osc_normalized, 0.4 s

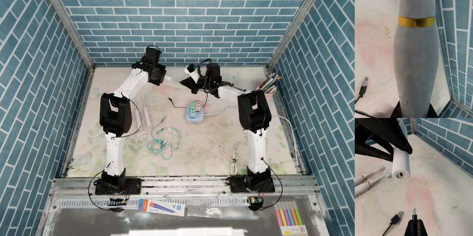R 513 -1 125, 35 86 -36, 91 -40 -7, 4. L 539 109 150, 56 -28 -78, 69 -36 63, 23. Camera -157 50 930, 49 -2 -87, -2 -100 1

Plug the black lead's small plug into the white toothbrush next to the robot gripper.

[0.003, 0.003, 0.006, -0.009, -0.004, -0.009, 1.00, 0.002, 0.001, 0.001, -0.002, 0.002, 0.003, 1.00]
